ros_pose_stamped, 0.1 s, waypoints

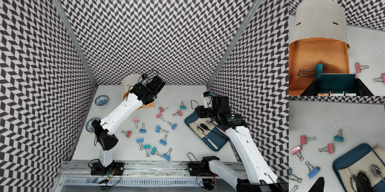R 297 -279 253, 70 7 -72, 10 -100 0, 46. L 377 61 315, 72 8 -69, 17 -98 6, 49. Camera -103 64 880, 63 1 -78, 1 -100 -1
right_pose: {position: {x: 0.2968, y: -0.2785, z: 0.2527}, orientation: {x: -0.925, y: -0.044, z: -0.377, w: 0.019}}
right_gripper: {position: 0.0461}
left_pose: {position: {x: 0.3767, y: 0.0612, z: 0.3155}, orientation: {x: -0.915, y: -0.091, z: -0.394, w: 0.007}}
left_gripper: {position: 0.0494}

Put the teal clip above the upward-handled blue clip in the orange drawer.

right_pose: {position: {x: 0.2959, y: -0.2786, z: 0.2525}, orientation: {x: -0.924, y: -0.048, z: -0.379, w: 0.021}}
right_gripper: {position: 0.0463}
left_pose: {position: {x: 0.4066, y: 0.0714, z: 0.2955}, orientation: {x: -0.926, y: -0.075, z: -0.369, w: 0.002}}
left_gripper: {position: 0.0368}
